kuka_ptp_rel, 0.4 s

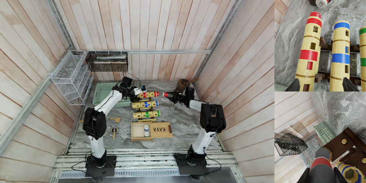R joints -5 109 62 13 -56 93, 467 -208 139, 54 79 -31, -59 9 -80, 34. L joints -24 108 94 -37 27 49, 419 33 196, 31 -64 -70, -95 -21 -23, 62. Camera -118 62 904, 63 -1 -77, -2 -100 0

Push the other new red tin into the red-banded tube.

R: PTP_REL {A1 0.04, A2 0.08, A3 0.20, A4 -0.08, A5 0.00, A6 0.03}
R: GRIP(23.1)
L: PTP_REL {A1 -2.14, A2 5.53, A3 5.90, A4 -0.27, A5 -9.71, A6 5.25}
